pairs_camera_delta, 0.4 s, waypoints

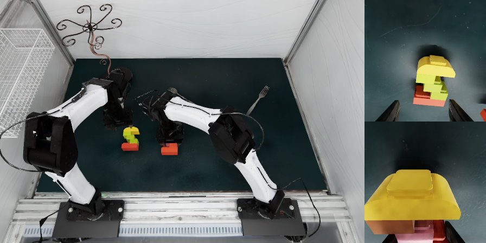R -44 92 885, 4 61 79, 100 -3 -2, 46. L -241 20 879, 2 51 86, 99 -15 7, 61. Camera 861, -1 -50 -87

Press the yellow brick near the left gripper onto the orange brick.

R: position x=-1 y=+5 z=+12 rotation rx=+0.5 ry=-0.4 rz=+0.3 grip=-5 | L: position x=+0 y=+0 z=+0 rotation rx=-0.1 ry=+0.0 rz=+0.0 grip=-1
